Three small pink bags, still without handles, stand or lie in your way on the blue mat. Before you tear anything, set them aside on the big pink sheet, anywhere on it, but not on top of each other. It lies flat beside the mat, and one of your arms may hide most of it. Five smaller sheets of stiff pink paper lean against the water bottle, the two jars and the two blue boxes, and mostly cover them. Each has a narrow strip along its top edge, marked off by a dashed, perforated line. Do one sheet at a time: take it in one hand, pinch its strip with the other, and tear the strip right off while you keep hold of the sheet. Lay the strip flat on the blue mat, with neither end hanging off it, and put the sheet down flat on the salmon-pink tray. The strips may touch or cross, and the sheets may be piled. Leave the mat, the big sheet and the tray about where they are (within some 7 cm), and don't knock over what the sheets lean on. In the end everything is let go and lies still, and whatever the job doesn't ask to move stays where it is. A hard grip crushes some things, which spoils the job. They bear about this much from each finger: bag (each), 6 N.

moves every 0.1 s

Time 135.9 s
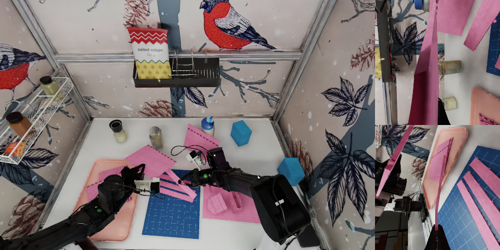C548 R489687343406535497532588535002 L454673356535526590499596473002

R487525477516481489498 L458516489496466502499
R489523480516481489498 L456515488497466502499
R492522482517481489498 L455515486498467502499
R494521484517480490498 L454514486498467503499
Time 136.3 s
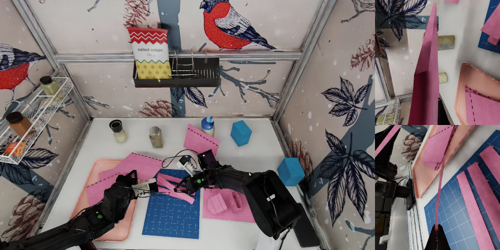C548 R484695337413547485531576557002 L442679352504532595502595468002

R497524486517480490498 L454513485498467503499
R498526486516480490498 L455513485499467503499
R499531486515482490498 L455513486499468504499
R500534487513483491498 L456512487499468505499
